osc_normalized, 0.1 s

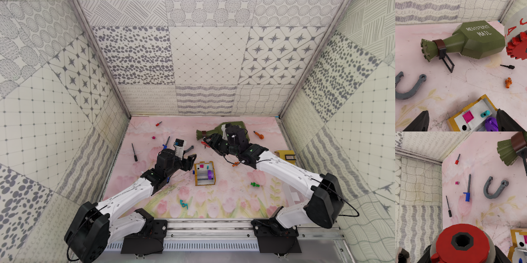R 328 5 242, 57 65 -50, -4 -59 -81, 53. L 296 103 179, 73 -55 -41, -49 -83 25, 68. Camera -128 62 882, 63 0 -77, 0 -100 0

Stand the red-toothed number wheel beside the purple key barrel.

[-0.023, 0.005, 0.003, -0.093, -0.034, 0.057, 0.74, -0.023, 0.068, -0.021, 0.022, 0.099, 0.004, -0.49]
